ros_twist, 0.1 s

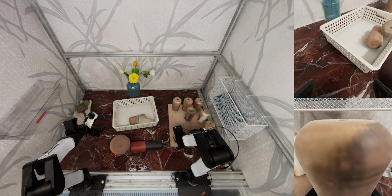R 221 -429 97, 24 -97 -10, -97 -24 0, 59. L 329 274 127, 69 -55 -48, -62 -78 1, 95. Camera -91 -45 878, 64 -1 -76, -4 -100 -1

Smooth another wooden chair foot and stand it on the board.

right_twist: {linear: {x: 0.003, y: 0.001, z: -0.073}, angular: {x: 0.00, y: 0.00, z: 0.00}}
right_gripper: {position: 0.019}
left_twist: {linear: {x: 0.000, y: 0.000, z: 0.000}, angular: {x: 0.00, y: 0.00, z: 0.00}}
left_gripper: {position: 0.094}
